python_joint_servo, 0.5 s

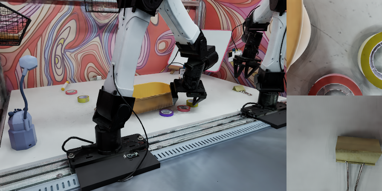R joints -34 82 54 -60 -9 -27, 213 -417 82, 12 11 -99, -13 -98 -12, 58. L joints -75 108 66 -33 -22 -49, 158 -46 30, 41 -12 -90, -38 -92 -5, 72. Camera -461 437 320, 85 -42 -32, -45 -89 0
right.servo_j([-0.600, 1.437, 0.946, -1.043, -0.160, -0.473])
right.gripper.move(0.058)
left.servo_j([-1.312, 1.887, 1.148, -0.578, -0.386, -0.848])
left.gripper.move(0.072)

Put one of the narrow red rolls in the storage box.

right.gripper.move(0.056)
left.servo_j([-1.312, 1.886, 1.079, -0.469, -0.383, -0.825])
left.gripper.move(0.071)
